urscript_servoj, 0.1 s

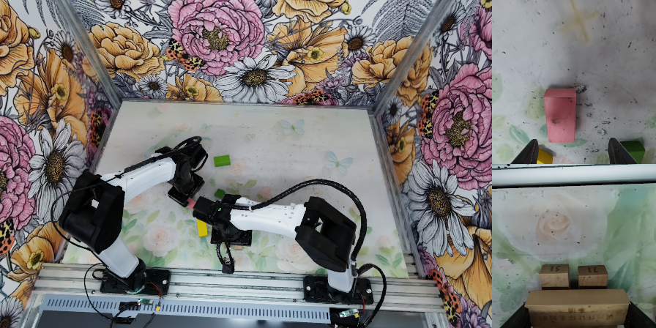R joints 68 111 77 -56 0 -111, 133 19 40, 0 -1 -100, 2 100 -1, 74. L joints -26 98 63 -53 0 -86, 269 171 52, 3 -2 -100, 87 -50 3, 58. Camera -106 -24 897, 52 1 -85, 4 -100 1
servoj([1.1808, 1.9423, 1.3372, -0.9747, 0.0005, -1.9357]) # right
rq_move(52) # right
servoj([-0.4492, 1.7106, 1.0954, -0.9207, 0.0038, -1.4985]) # left
rq_move(96) # left

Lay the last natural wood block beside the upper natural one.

servoj([1.1809, 1.9423, 1.3372, -0.9747, 0.0005, -1.9392]) # right
rq_move(83) # right
servoj([-0.4483, 1.7123, 1.0896, -0.9544, 0.0031, -1.4993]) # left
rq_move(98) # left
